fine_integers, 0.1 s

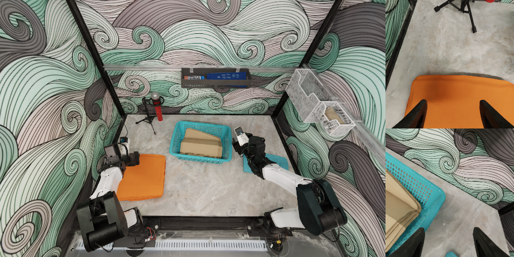R 404 -208 178, 93 13 -33, 27 -87 41, 61. L 324 383 112, 72 -1 -69, 4 -100 6, 72. Camera -132 52 881, 65 0 -76, 0 -100 1
40365,-20806,17826,23252,7003,16987,6125,32369,38273,11170,28588,984,12145,7233

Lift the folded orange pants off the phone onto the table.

41748,-17241,17369,22880,9129,14601,5264,29479,40269,9676,29953,848,7818,6569
